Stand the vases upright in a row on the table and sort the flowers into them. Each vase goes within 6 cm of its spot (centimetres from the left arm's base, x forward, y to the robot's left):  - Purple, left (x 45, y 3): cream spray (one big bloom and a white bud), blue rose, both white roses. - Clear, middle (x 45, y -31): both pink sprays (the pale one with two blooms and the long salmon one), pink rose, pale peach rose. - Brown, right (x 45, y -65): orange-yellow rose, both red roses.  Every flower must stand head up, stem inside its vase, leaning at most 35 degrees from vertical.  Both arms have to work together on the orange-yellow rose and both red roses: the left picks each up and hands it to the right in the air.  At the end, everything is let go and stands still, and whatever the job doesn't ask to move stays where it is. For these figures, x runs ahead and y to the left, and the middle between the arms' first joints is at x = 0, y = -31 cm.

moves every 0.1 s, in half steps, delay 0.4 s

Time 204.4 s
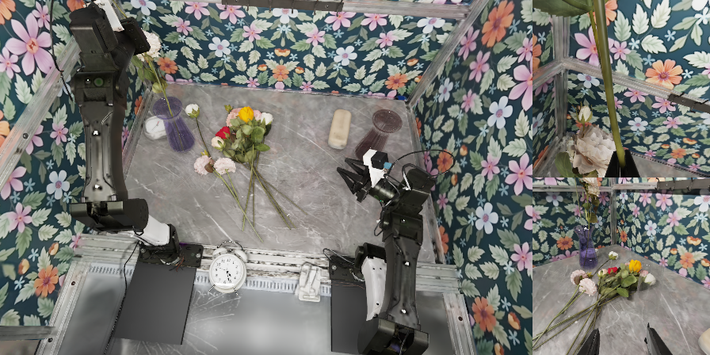C562 R556669349426510566567501575035 L421609411495514599597475508004

L498504500
L498504500
L498504500
L500506500
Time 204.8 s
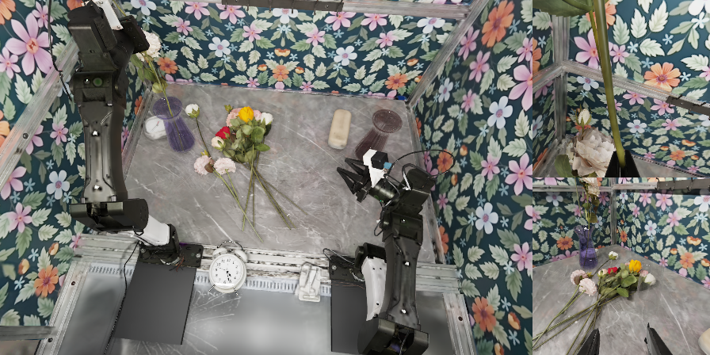C562 R556669349426510566567501575035 L421608411495513599597475508004

L500506500
L500506500
L500506500
L500506500
L500504500
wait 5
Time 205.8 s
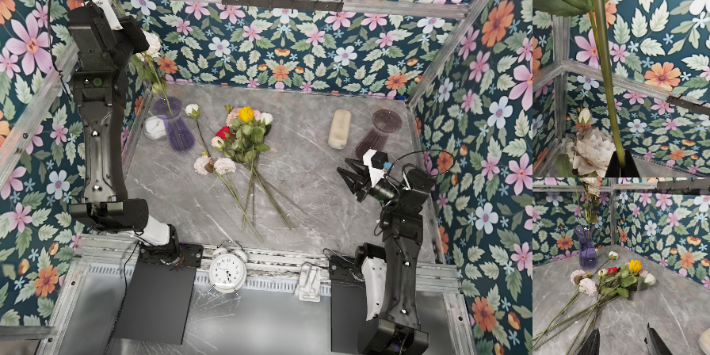C562 R556669349426510566567501575035 L421608411495514599596475508004

L498510502
L498518504498500502497
L497546510496500504497
L497562510494500506497
L494572506498500506497
L494564502505500508497
L494540496511500507497
